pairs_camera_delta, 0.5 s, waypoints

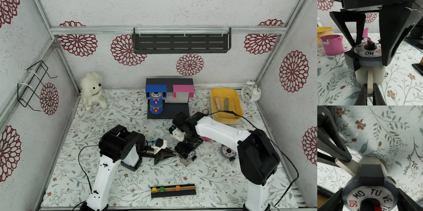R 135 218 895, -1 64 77, 72 -52 45, 77. L 70 238 922, 99 11 1, -8 76 -65, 7. Camera 897, 0 -64 -77

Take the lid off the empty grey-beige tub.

R: position x=+34 y=-42 z=-83 rotation rx=+0.7 ry=-8.8 rz=-11.7 grip=-40 | L: position x=+1 y=+1 z=+0 rotation rx=-0.1 ry=+0.0 rz=+0.0 grip=-7
